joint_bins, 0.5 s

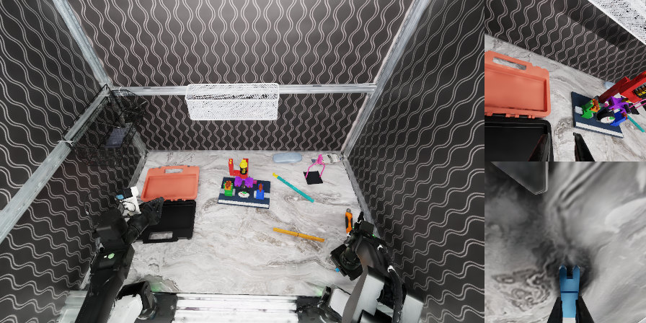R joints -29 71 30 -50 0 31, 133 -381 18, -2 1 -100, -87 -49 1, 12. L joints 11 40 24 -1 27 -24, 294 287 220, 93 -27 -27, -10 -86 51, 24. Camera -82 -44 870, 66 4 -75, 3 -100 -3

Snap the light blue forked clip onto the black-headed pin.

219 116 128 121 129 173 0 128 128 128 128 128 128 65
